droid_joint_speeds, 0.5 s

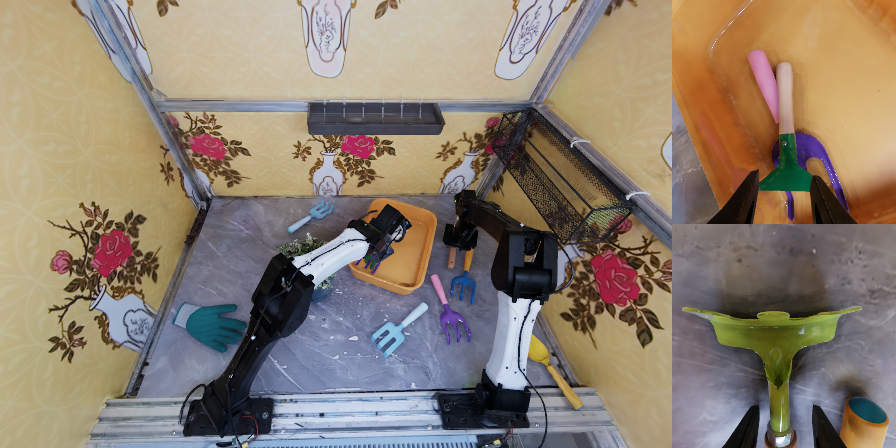R joints -6 133 103 -50 7 14, 481 -381 19, 17 -15 -97, -38 -92 7, 36. L joints -45 135 118 -41 -12 19, 431 -90 95, 51 -22 -83, -78 -53 -33, 34. Camera -60 56 796, 64 -2 -77, -2 -100 0

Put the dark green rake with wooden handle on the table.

[0.00, -0.03, 0.08, -0.10, 0.01, 0.02, 0.59, 0.00, 0.00, 0.00, 0.00, 0.00, 0.00, 0.62]
